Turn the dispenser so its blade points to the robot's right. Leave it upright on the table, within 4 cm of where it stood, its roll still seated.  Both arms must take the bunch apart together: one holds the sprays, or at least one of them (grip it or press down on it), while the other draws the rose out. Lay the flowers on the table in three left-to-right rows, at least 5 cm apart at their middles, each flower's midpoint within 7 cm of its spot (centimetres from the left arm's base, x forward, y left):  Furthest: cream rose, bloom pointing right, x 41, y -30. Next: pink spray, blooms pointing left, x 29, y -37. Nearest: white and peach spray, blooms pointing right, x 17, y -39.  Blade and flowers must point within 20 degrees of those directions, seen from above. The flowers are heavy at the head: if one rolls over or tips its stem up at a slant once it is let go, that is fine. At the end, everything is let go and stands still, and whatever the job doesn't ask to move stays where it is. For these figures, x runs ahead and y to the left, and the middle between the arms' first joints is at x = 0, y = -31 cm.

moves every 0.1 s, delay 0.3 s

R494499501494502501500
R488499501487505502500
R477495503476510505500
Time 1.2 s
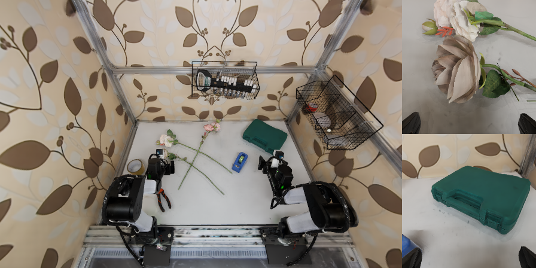C551 R592702369507526596600504492093 L445717371505557582600497497093

R472496503466515506500
R472509498456519508500
R477526488448521507500
R480538479443522508500
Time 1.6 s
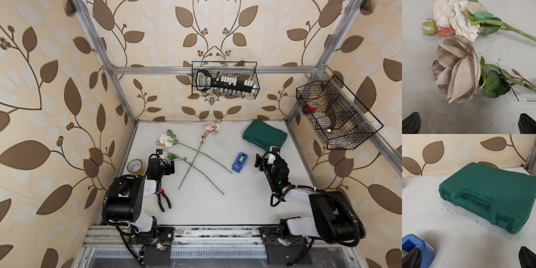C551 R583695374506537593599508490093 L445717371505557582600497497093

R478540475442521508500
R477534472444521510500
R474530469446520512500
R475526467451517512500
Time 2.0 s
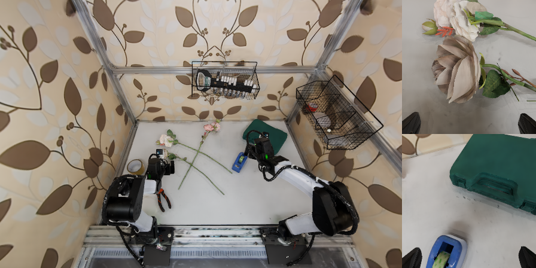C551 R571697379512573567595511472093 L445717371505557582600497497093

R476523467455515512500
R480518467463512510500
R483513470468510508500
R490508473476508506500
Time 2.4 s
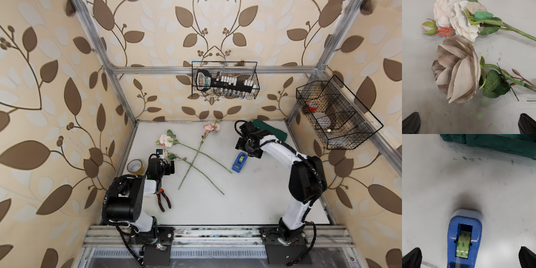C551 R562704380508595529588507453093 L445717371505557582600497497093

R494505479481506504500
R498503481486504502500
R500502486490503500500
R502502488493502499500
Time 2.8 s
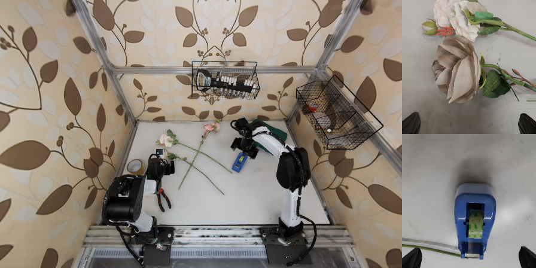C551 R557707376501600507584503446093 L445717371505557582600497497093

R503502490494501499500
R503502492495501498500
R503502492495501498500
R503502494496501498500
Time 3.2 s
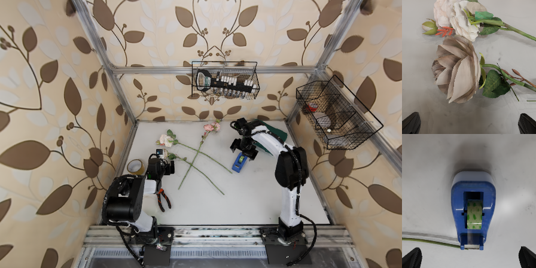C551 R556707374499600503583502444093 L445717371505557582600497497093

R502502496
R501501498
hold
hold
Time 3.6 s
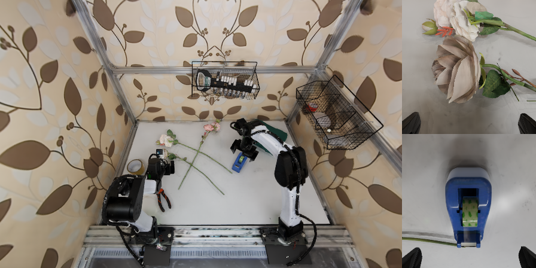C551 R556708373500600499583499444093 L445717371505557582600497497093

hold
hold
hold
R502511507501499500488
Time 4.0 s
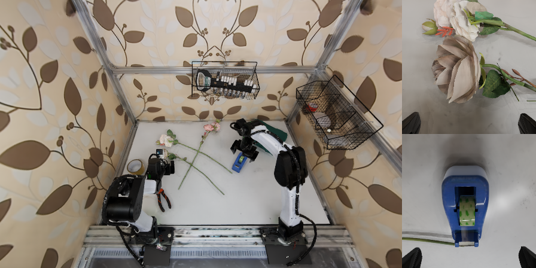C551 R556708372501600498582499443093 L445717371505557582600497497093

R504523514500499500489
R504534515501499500493
R504540513
R502535509502498501500
R502531507502497501500
R500526507502497501500
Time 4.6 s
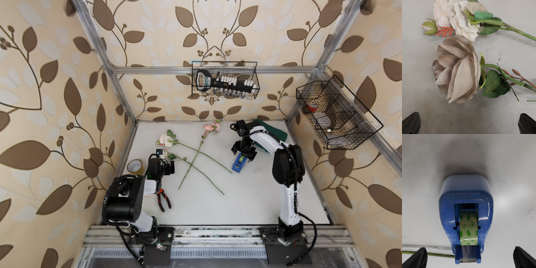C551 R558716375501600497581497442082 L445717371505557582600497497093

R500523505502497500500
R500518503502497500500
R501514501
R501510500
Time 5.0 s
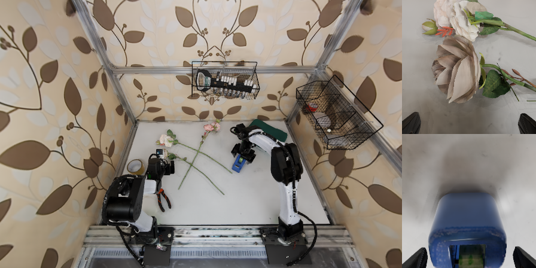C551 R558723377501600498582498442082 L445717371505557582600497497093

R501507500
R501506499
R502506498
R502506498
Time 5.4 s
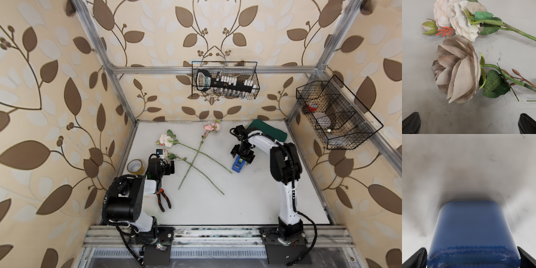C551 R558725378500600499582499443082 L445717371505557582600497497093

R502505498
R501503499
R501502500
hold
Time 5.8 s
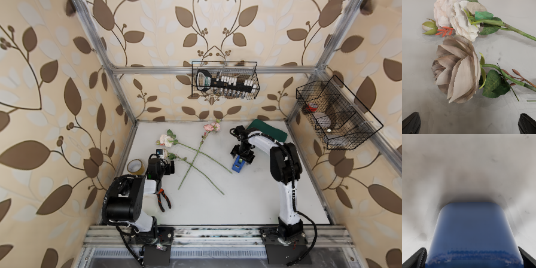C551 R558726377500600499583499444082 L445717371505557582600497497093

R501501500499500500460
R501501499499501500460
R500500499499501500478
R499500500500500500482
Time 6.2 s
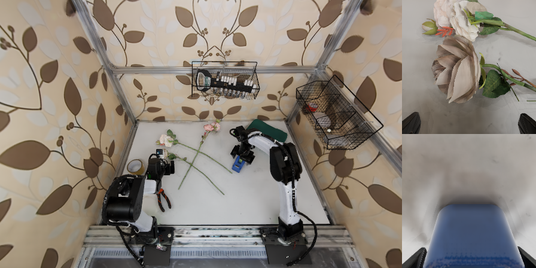C551 R558727377500600499583499445064 L445717371505557582600497497093

R500500500500501500482
R500500500500501500482
R500487500
R499474500500499500490
R499470497500487500490
R498466497501475501490
R497471496502464501490
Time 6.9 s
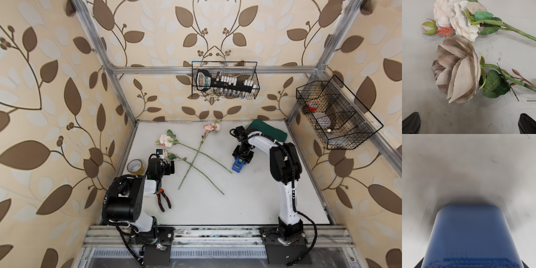C551 R559727377501600498583498445061 L445717371505557582600497497093

R496472495502457502490
R494472497504453503490
R492472496505451503490
R491472495505450504490
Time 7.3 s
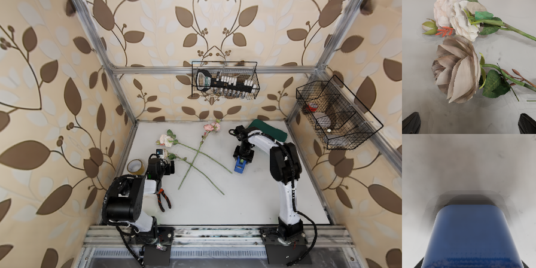C551 R559725375503600494594496467061 L445717371505557582600497497093

R490472493505449504490
R490472494505449504490
R491473494505449504490
R491473495506449504490
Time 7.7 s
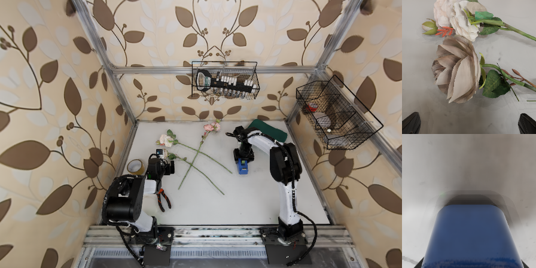C551 R558724372503600493599498512061 L445717371505557582600497497093

R491473495506449504490
R491474497506449504490
R491475499506449505490
R492477501506449505490
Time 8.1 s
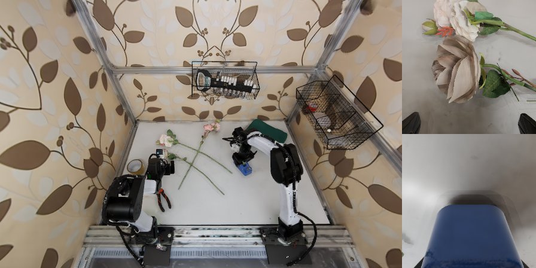C551 R557724370503600493586501551061 L445717371505557582600497497093

R493478501505449505490
R493479502505449505490
R493479503505449505490
R493486502505458505490
